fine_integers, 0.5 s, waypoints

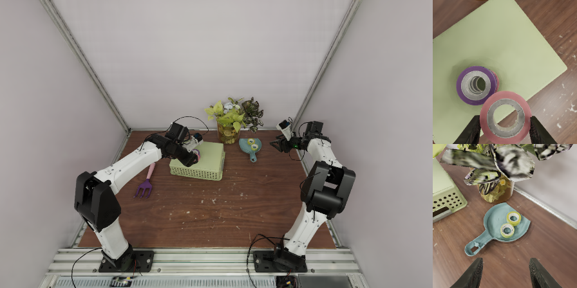R 504 -366 168, 61 58 -54, 69 -73 0, 51. L 402 64 157, 34 -34 -87, -71 -70 0, 53. Camera -53 -65 796, 65 1 -76, 0 -100 -1
50445,-36605,16815,-23081,-9151,-12590,5117,40182,6386,15712,26480,-11049,6899,5296

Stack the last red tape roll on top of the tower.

50451,-36606,16771,-23108,-9147,-12574,5059,40711,6338,16567,26260,-11092,7179,1190
